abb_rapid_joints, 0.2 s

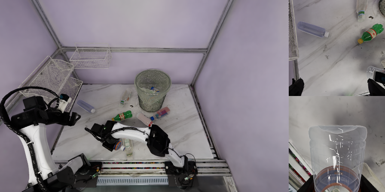R joints 72 126 112 -68 2 10, 130 132 85, 6 9 -99, 89 -45 1, 61. L joints 28 62 85 -84 24 36, 215 344 294, 57 -14 -81, -24 -97 0, 92. Camera -122 -56 880, 63 -2 -77, -1 -100 2
T_ROB_R: MoveAbsJ [72.5,125.6,111.8,-68.4,2.2,9.6], vmax, fine, tool0;
T_ROB_R: g_MoveTo 61.3;
T_ROB_L: MoveAbsJ [28.5,61.8,84.8,-84.0,23.9,35.8], vmax, fine, tool0;
T_ROB_L: g_MoveTo 92.5;

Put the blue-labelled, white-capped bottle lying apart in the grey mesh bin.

T_ROB_R: MoveAbsJ [67.2,117.6,120.9,-75.3,5.4,6.2], vmax, fine, tool0;
T_ROB_R: g_MoveTo 55.7;
T_ROB_L: g_MoveTo 92.7;
